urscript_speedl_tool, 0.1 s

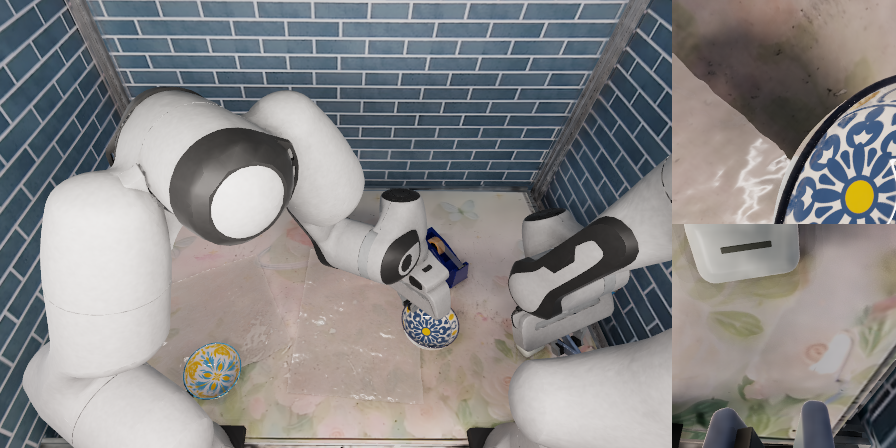R 461 744 328, 31 80 -51, 93 -14 34, 30. L 165 769 432, 16 95 -25, 57 -30 -76, 3. Camera 863, 0 76 66, 100 0 0

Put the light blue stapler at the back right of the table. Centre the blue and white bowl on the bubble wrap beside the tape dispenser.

speedl(in_tool([0.102, 0.008, -0.099, -0.43, 0.09, -0.45]), a=5) # right
rq_move(182) # right
speedl(in_tool([-0.064, -0.123, -0.025, 0.01, -0.03, 0.10]), a=5) # left
rq_move(255) # left
